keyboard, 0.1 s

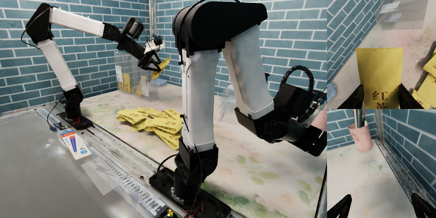R 412 281 489, 80 37 48, 48 10 -87, 92. L -21 159 891, 79 58 19, -7 39 -92, 52. Camera 377, 0 39 92, 100 0 0

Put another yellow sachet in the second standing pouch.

L> d1 r11 w4 q1 l4 x13
